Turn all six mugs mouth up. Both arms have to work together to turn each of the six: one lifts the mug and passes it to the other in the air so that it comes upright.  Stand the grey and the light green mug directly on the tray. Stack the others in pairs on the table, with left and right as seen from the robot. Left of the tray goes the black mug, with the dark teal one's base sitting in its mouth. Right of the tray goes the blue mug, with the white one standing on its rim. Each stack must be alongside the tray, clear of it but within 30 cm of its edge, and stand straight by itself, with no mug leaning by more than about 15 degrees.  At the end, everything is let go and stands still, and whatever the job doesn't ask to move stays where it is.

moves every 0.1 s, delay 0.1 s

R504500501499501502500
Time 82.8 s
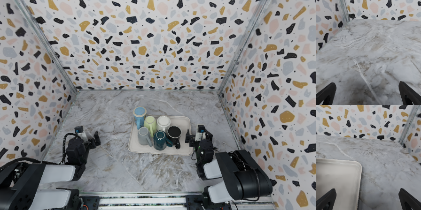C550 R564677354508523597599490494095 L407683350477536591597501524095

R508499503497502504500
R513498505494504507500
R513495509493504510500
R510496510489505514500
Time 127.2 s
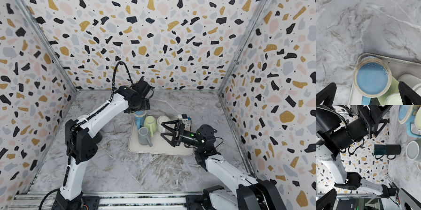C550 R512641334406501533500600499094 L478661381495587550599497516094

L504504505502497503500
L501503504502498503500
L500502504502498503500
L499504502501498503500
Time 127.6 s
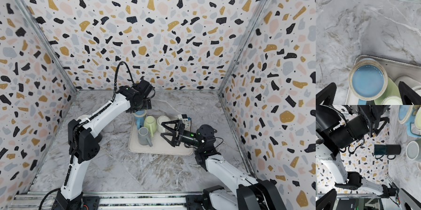C550 R512641334406501533500600499094 L480661382495586551598496518094

L499504502501498503500
L500504502501499503500
L500503501
hold
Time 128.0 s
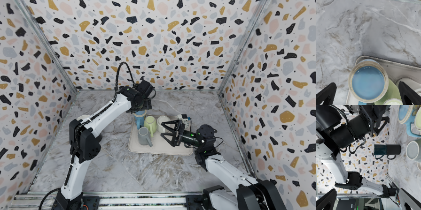C550 R512641334406501533500600499094 L479662383493585552598497519094

hold
hold
hold
hold
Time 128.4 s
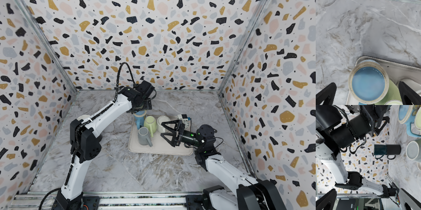C550 R512641334406501533500600499094 L479662383491585552598498519094

hold
L501506499
L501511499499500500500
L501517499
L502519500499500500500
L503520501499500500500
L504518502
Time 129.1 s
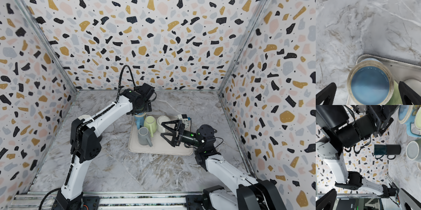C550 R512641334406501533500600499094 L479667382490586550598501519094

L504521502
L503525500
L503524501
L504522502
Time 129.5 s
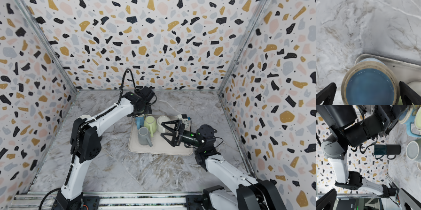C550 R512641334406501533500600499094 L479673382489587549598502519094

L504513503
L504506503
L504502502
L503502501
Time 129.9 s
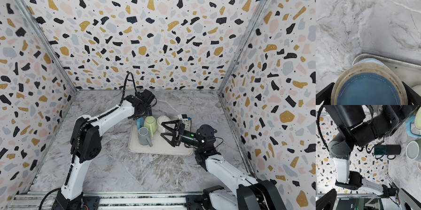C550 R512641334406501533500600499094 L479677382489586549598501519094

L502502500
L502502499
L501502499500500500460
L501500499500500500460
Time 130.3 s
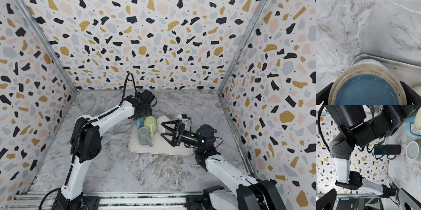C550 R512641334406501533500600499094 L480678382490586550598501519089

L500499500500500500460
L500499500500500500460
L500499500500500500460
hold
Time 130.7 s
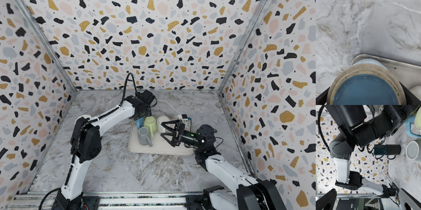C550 R512642334406501533500600499094 L480678382490586550598501519084

hold
L500492500
L500486500
L493478503500499497490
L485470508502499493490
L476463513505498486490
L467455516508497481490
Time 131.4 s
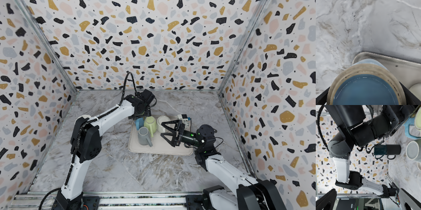C550 R512642334406501533500600499094 L479677381491588547598500519084

L471455514509497484490
L469449514512497484490
L469446515515497482490
L472445510517498479490
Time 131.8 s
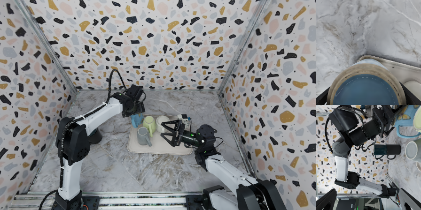C550 R512642334406501533500600499094 L470673383503588548596484524084

L481437510521499474490
L497430509525501471490
L506428507526503469490
L512428504526503468490
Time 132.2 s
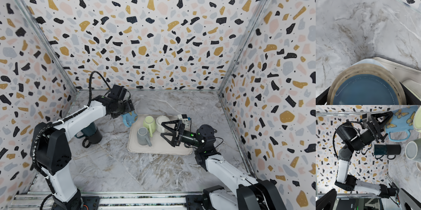C550 R512642334406501533500600499094 L460668381511584552591471528084

L515430501526504468490
L516431498525504467490
L518430496525504466490
R499499500 L522429492524505465490
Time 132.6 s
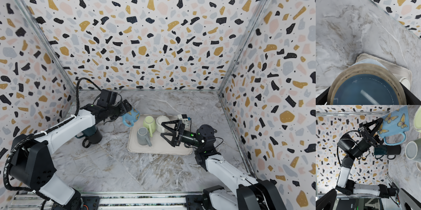C550 R512642334406501533500600499094 L461661375531572562581445523084

L525427489524506465490
R497498500 L527428486523507465490
R495498500 L528429484522508464490
R493497499 L529432481520509464490
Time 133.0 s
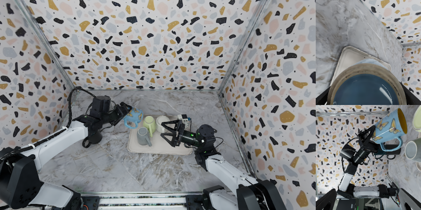C550 R512642334406501533500600498094 L465656368547557567564426518084

R492496500 L531433477519511464490
R492495502 L531435474518512464490
R493494503 L529436473517512464490
R495493504 L523437482517510470490
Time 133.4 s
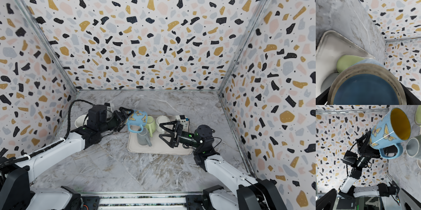C550 R509642332405501531501600497094 L471655360563543565544412516084

R495492505 L520438484516510472490
R495491505 L517439485516510474490
R494492504 L515443482516510475490
R495493504 L513445484516509478490
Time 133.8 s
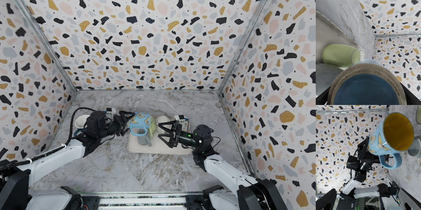C550 R508642332405502531501600497094 L475654354572532562528405516084

R496493504 L511445486516509480490
R496493504 L509444488517509481490
R496492504 L507445488517508481490
R496492504 L506448487517508482490
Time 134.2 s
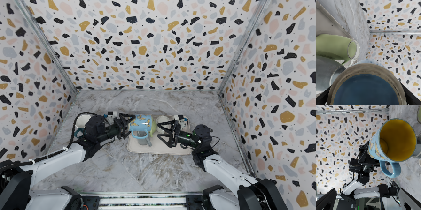C550 R507642332405502532501600497094 L477654351577525559518403518084

R496492504 L505449487517508483490
R496493504 L505449487517508483490
R496493504 L505448489517507484490
R497493504 L504449492517506487490
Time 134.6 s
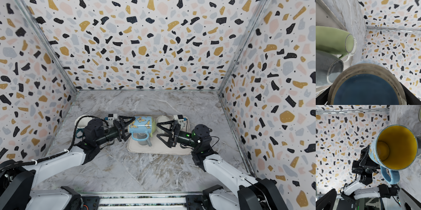C550 R507641332405502532501600497094 L478653348580519557510402518084

R498493504 L503450494517505489490
R498493504 L503452496517505490490
R498493504 L503453495517504491490
R498494503 L503454495517504491490
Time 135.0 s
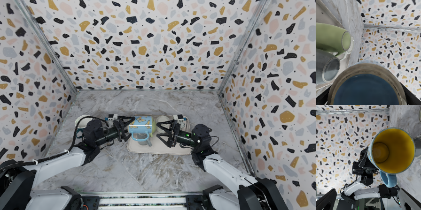C550 R507641333405502532501600497094 L479652347582516555507402517084

R499496502 L502457496516503492490
L501464498514502493490
L501474500511501495490
L500483502507500497490
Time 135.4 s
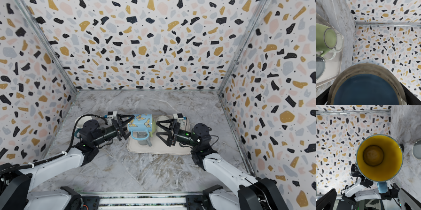C550 R506640334406501533500600498094 L479644346584506554502400508084

L499489503504500498490
L499494503
L499496503
L499497503
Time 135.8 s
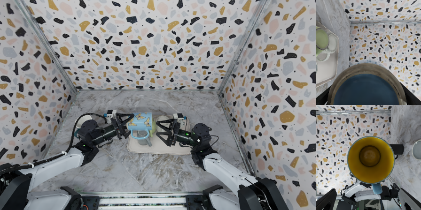C550 R506640334406501533500600499094 L480641345585502553500400503084

L499499503
L499501502
L499502502
L500503501
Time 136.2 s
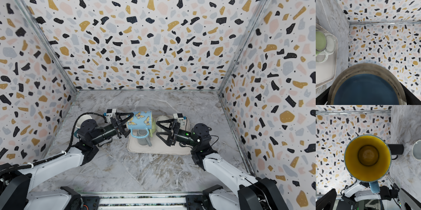C550 R506640334406501533500600499094 L479640346585501553499400502084

L500502501
L500502501
L500503501
L500503501
L500503500
L500503501
L500503501
L500503501
R490500500 L500503500
R481500501500500499500 L500503500
R473500506 L500503500
R473500513501503499500 L500503500
R477501523501505499500 L500502500
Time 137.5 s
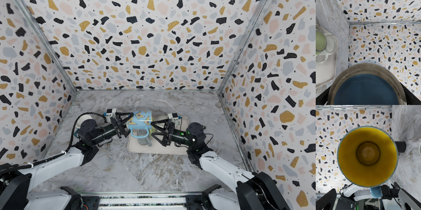C550 R499640333404502529501600499094 L479640346585501553499400502084

R481500529501505500500 L500502500
R489497534502504501500 L500502500
R494495535503503501500 L500502500
R499494524503503501500
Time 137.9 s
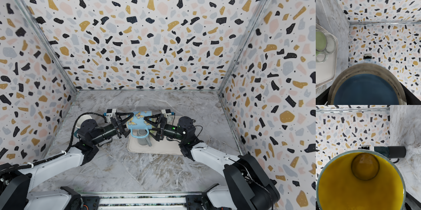C550 R492641341405504531503600497094 L479640346584501553499400503084

R502495513503502501500
R503497503
R503497502
R503498502
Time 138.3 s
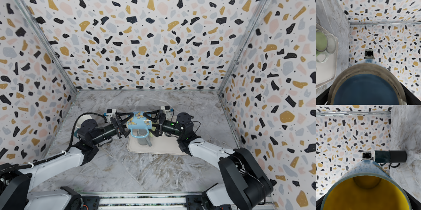C550 R491640346406503533503600498094 L479641346584501554500400503084

R503498502
R502499502501501501460
R502500501500500500460
R501499501500500500460
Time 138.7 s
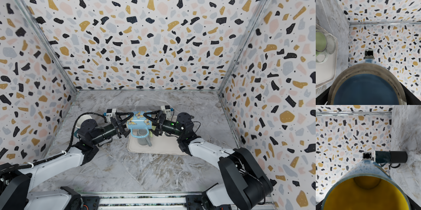C550 R492640346406502533502600499084 L479640346584501554499400502084

R501500500500500500460
R501500500500500500460
R501500500 L501502500500500501514
L501502500500500501511
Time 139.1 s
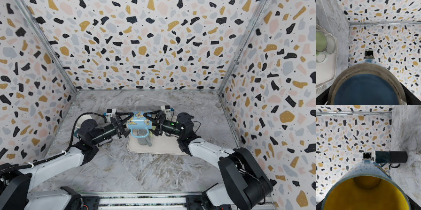C550 R492640346406502533502600499084 L479640346584501554499400502084

L501502499500500501510
R500497499 L500504499
R500497499 L500504499
R500498499 L500504499
R510498499 L486504499
R520497500 L472504499
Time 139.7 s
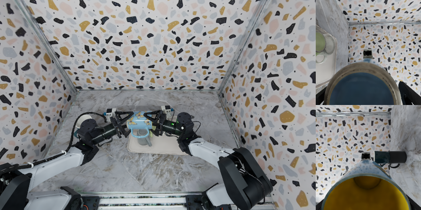C550 R492641346406503533503600498084 L479640346584500554499400502094

R526501500502502495490 L479508502500501508500
R525504498503504489490 L494510502502503516500
R523506495504504483490 L512516503502506522500
R522506494504504479490 L519524505501507527500
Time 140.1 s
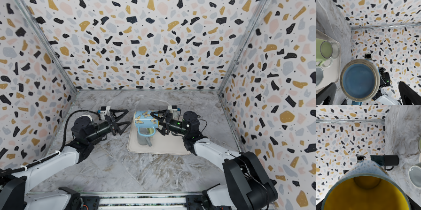C550 R501643349408509538509600497084 L473638349583504555506400498094

R526508497504504476490 L520533505499508529500
R529507501504505475490 L518543507497507532500
R533507502505504474490 L515547508496506532500
R535509500504502473490 L513546508496506533500
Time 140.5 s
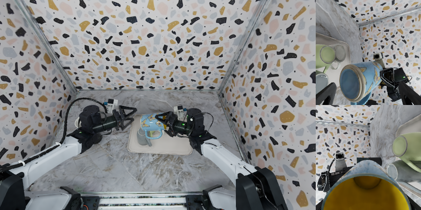C550 R509647348415529543531595497084 L480639353585520550528405490094

R538509498503501473490 L511545507496506533500
R540509497502500473490 L509543506496507533500
R541507495502499474490 L507543505496507532500
R542506494502497475490 L505543504496507532500
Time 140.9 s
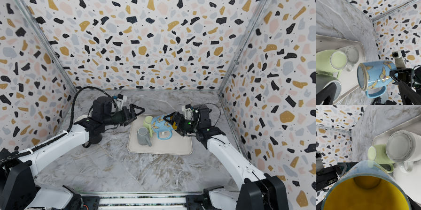C550 R522653350428551547556583495084 L486644357579541546552416484094

R530502494502496481490 L501540499495505526500
R530503494501496482490 L499538498495505525500
R532505495500496482490 L498536499495505525500
R529504496499496484490 L500532500496505522500
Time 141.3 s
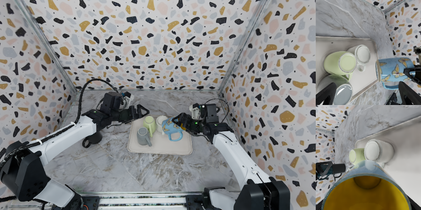C550 R535656350441565548572569495084 L489649360571557542568430480094

R534505498498497484490 L500532500496505523500
R535506498498496483490 L498533498495505524500
R533506497498496484490 L498531499495505523500
R536506497498496484490 L497531499495505523492
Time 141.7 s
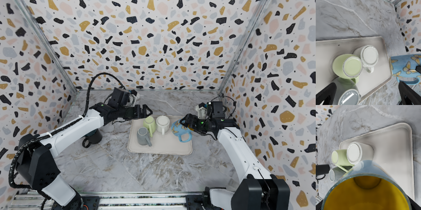C550 R547659351454575547583555493084 L491652363562567540578443474094

R537507497497495483490 L496532497495505524492
R537506498497495484490 L497531497495505524495
R538506498497495483490 L497531497495506525500
R539507497496495483490 L495531497495506525500
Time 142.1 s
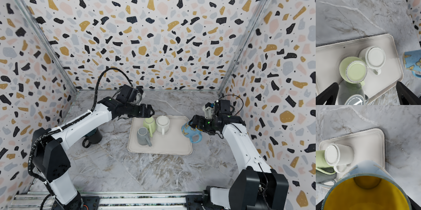C550 R561662351467583545591540492084 L494655366553576539585457469087

R539507497496495483490 L494531497495506525500
R540507498495495483490 L493532496495506525500
R539507498495494484490 L493531495495506525500
R535506498495494485490 L492530494495506524500
